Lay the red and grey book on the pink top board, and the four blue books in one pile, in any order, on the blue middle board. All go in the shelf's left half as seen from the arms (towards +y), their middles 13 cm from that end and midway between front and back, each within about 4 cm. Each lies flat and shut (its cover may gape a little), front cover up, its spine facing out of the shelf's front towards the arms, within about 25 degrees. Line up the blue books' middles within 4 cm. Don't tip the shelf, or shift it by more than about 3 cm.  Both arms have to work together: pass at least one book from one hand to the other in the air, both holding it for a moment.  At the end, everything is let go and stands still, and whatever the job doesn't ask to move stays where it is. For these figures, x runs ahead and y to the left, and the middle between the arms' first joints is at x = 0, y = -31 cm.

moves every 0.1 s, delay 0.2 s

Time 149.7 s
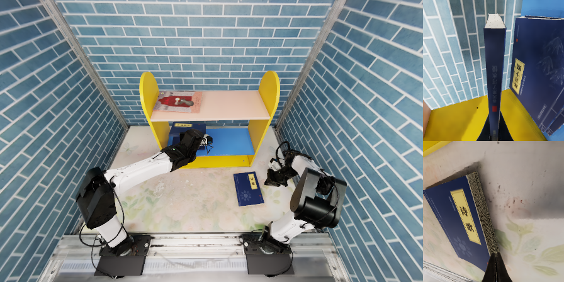C552 R575692329463593505591537485000 L470642374480534592500594466005

hold
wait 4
R497511501 L500506500495499501496
R495521501 L499514499490497501496
R495527501 L498521499488496502496
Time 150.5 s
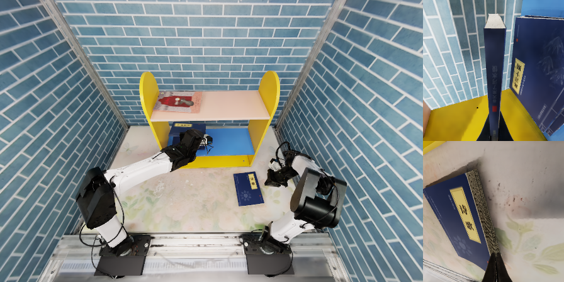C552 R575692329463593504591538484000 L469642374480534592500594465005

R496527501 L497531498487496502496
R498524505 L496537496488497503496
R498522505 L497536496491499503496
R488516504 L499531498494500502514
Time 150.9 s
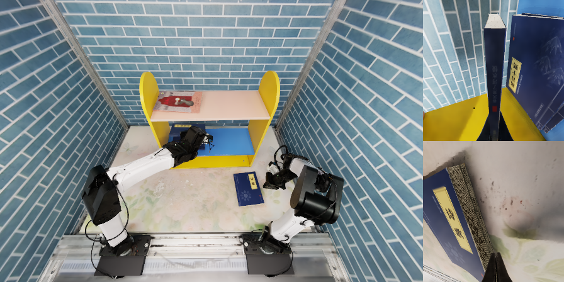C552 R575699327462593503591538484000 L469645375476540588502591459005

R477510502 L499528501497500501506
R464504502 L499532503497500501515
R457500502 L499537504496501502507
R467496504503503500500 L500534502496501502506
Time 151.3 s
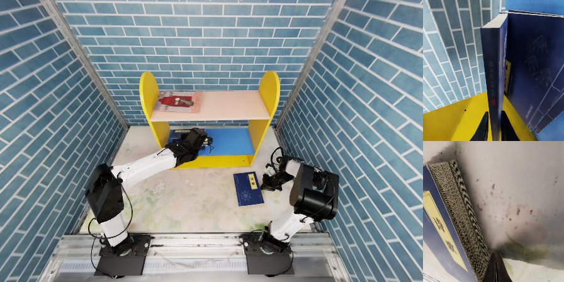C552 R571704327462593502592537485000 L469649375475542587502590457014

R466497503503504500500 L500532502496501502511
R464497504503504501500 L501531502497502501511
R469497504503504501500 L501529501497502501506
R464497503503503501500 L501527493494502502500
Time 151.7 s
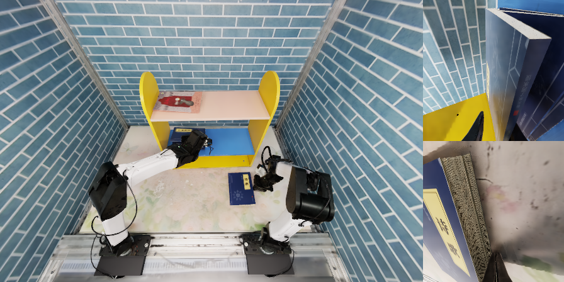C552 R560705326463593501592537486000 L468653377474543587502590457028

R462497503502505501500 L501522485491502502500
R467496504503504501500 L501520483491502502500
R484488505503504501500 L500518477489502502500
R503479507503505501500 L501514472489502502500
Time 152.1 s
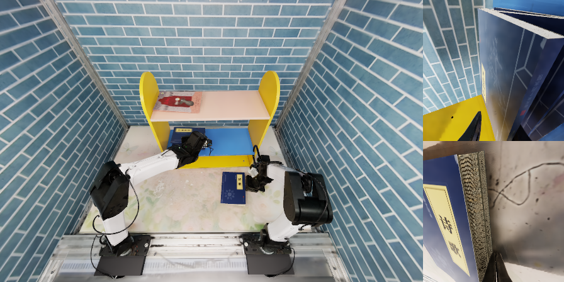C552 R549705325463593500592536487000 L468656377474544586503589455031

R511474507504505501500 L503506461490502502500
R511471508503503500500 L504498451493502501500
R508473506503501500500 L502491446496502500500
R507476500504501508514 L504503451495509501500
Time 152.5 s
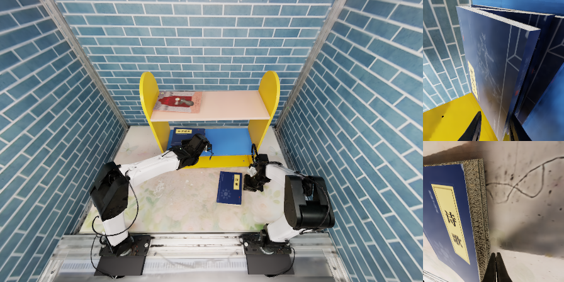C552 R548701326463593502592536484000 L468659371473550582502586449031

R508479495506502515514 L506521460494515503500
R508480492508503521523 L511537467492521505493
R504482489509502524513 L521541470492526504493
R500483486509501526518 L529537471493529502490
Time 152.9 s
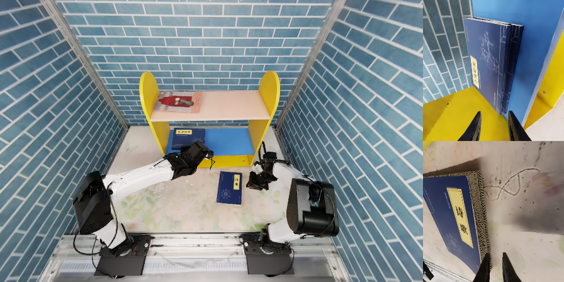C552 R553695326457590507588543480016 L471657359481551584500585448030

R499481487510501526512 L532531471495531500494
R498480488511501527516 L533528471495532499492
R497480488511501527510 L533529471495532499495
R497482487510501528514 L533529470495533498493
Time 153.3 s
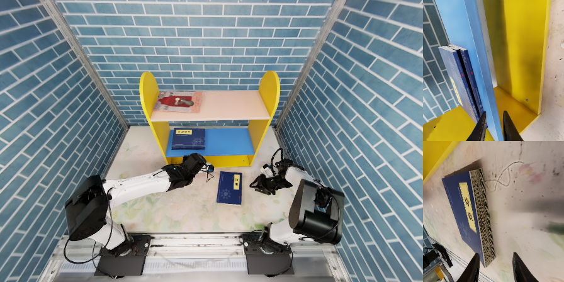C552 R558691323439578516575563478039 L476669351499557582485581443018

R496483486509501529509 L533530469495533498495
R497481486509501529512 L533530467496533498495
R498478487510502529507 L534528466496533498500
R500475489511503528510 L534529465496534498500
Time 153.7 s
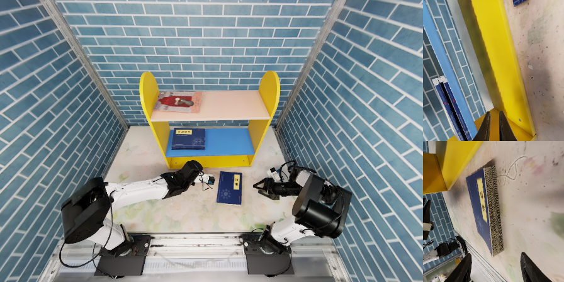C552 R561688320423559525556581480056 L483678345521561576472578445009

R502473491512503527506 L533532465495534499500
R492482497510502520500 L530536465495533500500
R483490502507501512500 L526537466495530501500
R478496506504500507500 L521534468495526501500
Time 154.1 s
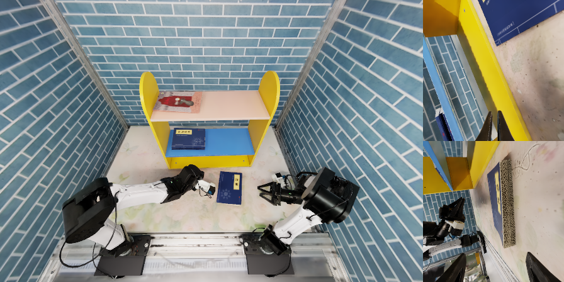C552 R563685316412535532532593485067 L492683339542562566461578452006

R481498504501500505500 L515525474496520501500
R490499503501502503500 L512522476497517501493
R496498502500503503500 L509522476497515501493
R496497501499502503500 L507524476496515502500
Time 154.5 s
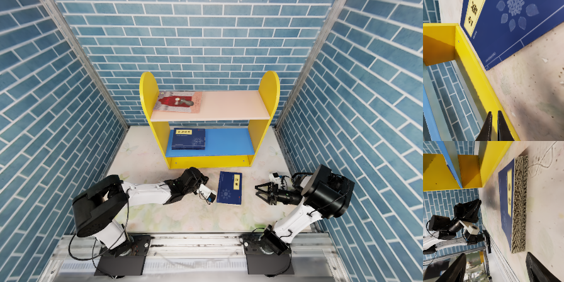C552 R558685317410528532526596490067 L498689335554563556453578458003

R497497500499501503500 L505525476495514503500
R497497500498501503500 L505524477495514503500
R496497499498501502500 L504523477496513503500
R496498499 L504523478496512502500
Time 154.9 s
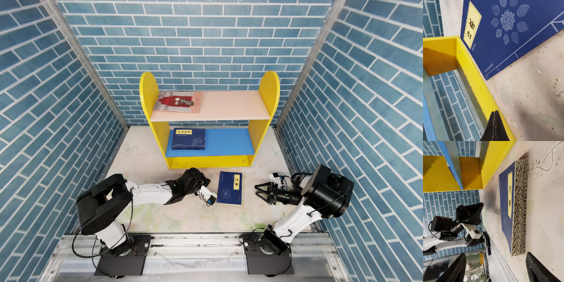C552 R558685318410527534526596491067 L500691333559563551450578462000

R497498499 L503522479496511502500
R499498500 L501520480496510502500
L499519482496508503500
L498517483496507503500
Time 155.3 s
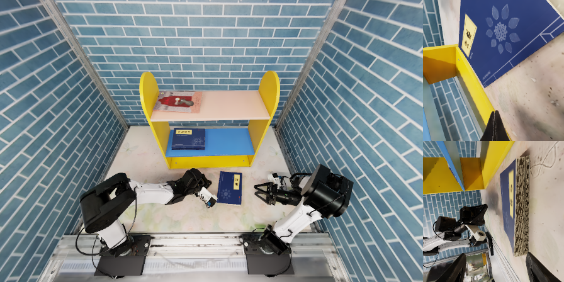C552 R557685317410526534524596489067 L502693331562563547448578465000

L498517483496506503500
L497517484496506503500
L497517484497506503500
L497516485497505503500
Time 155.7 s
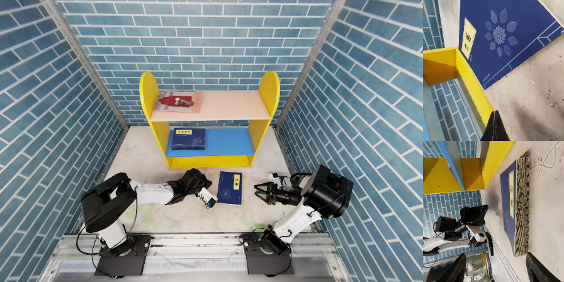C552 R557684317410526534524596489067 L502693331563563546447577465000

L498512489498504502500
L501504494
L501500498
hold
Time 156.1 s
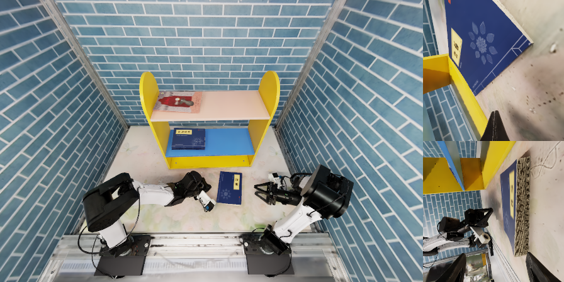C552 R557684317410527534524596489067 L501697327563566541444575465000

hold
hold
hold
R491509501500501500500 L500503506
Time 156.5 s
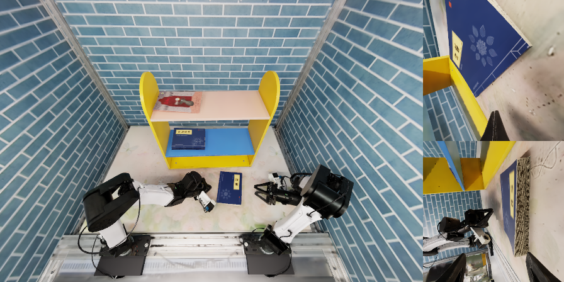C552 R557684317410527534524596489067 L502697327564566540444575466000

R483518502500503501500 L500507511
R476526504501505500500 L501509516
R478530509502507499500 L502508519
R487525514505507497500 L504504519
R495518519506506497500 L506501516502499497500
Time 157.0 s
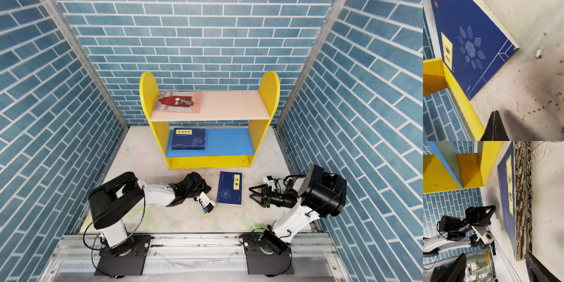C552 R550688315409526532522596485067 L501702327562568538441573465000

R500513520507506498500 L507503512502499497500
R499510518506504499500 L506505511502499497500
R497508515505504499500 L504504510
R496507515506503499500 L501503507
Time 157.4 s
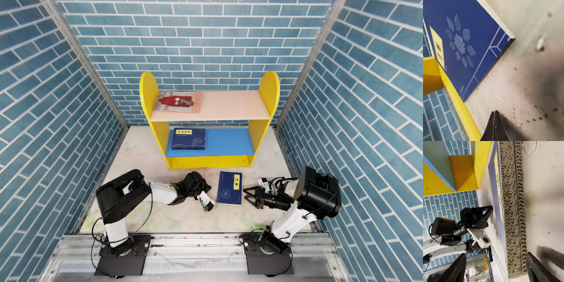C552 R545694316411528535523596484067 L502705329563567539442574466000

R491504516506503499500 L498504506
R487501518506503499500 L497504505
R488498518506502499500 L497504505
R493495518505503499500 L497504505
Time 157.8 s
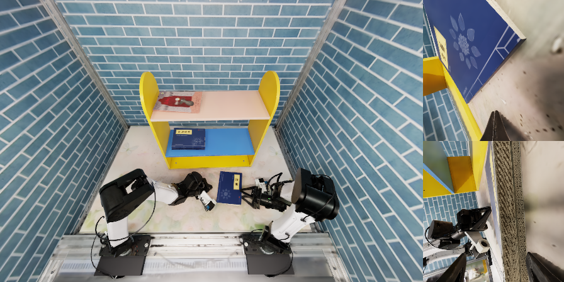C552 R541696317411528536523596484067 L503705330565565540444576467000

R497492520504503499500 L497504505
R497491518505503498500 L497504504
R496490517506502498500 L497504502
R496490516506503497500 L497504500
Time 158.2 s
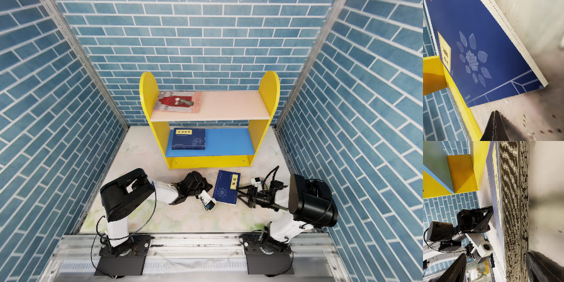C552 R537695318411527536522596482067 L503705331565564540445577467000

R495485516506503497500 L497503500
R495479517507503497500 L497503499
R492480519507503497500 L497503499
R489484519507503497500 L497503499
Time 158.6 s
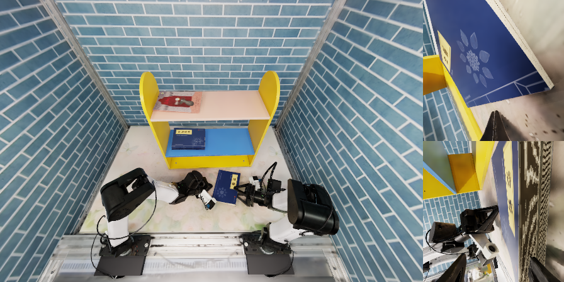C552 R533692319410527535521596481067 L503705331565565540445576467000

R485491518506503498500 L497503499
R484492520507504498500 L497503499
R492494521508505498484 L497503499
R500497520509505498484 L497503499
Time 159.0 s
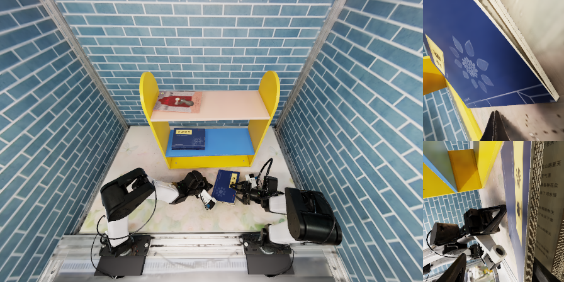C552 R528690320410528533523595480067 L503705331565565540445576467000

R505499519510505498474 L485494501499500501514
R506501515510504498482 L473486502499500501509
R505499514511504498490 L473487502499500501506
R505498513511503498482 L471482500499501501504
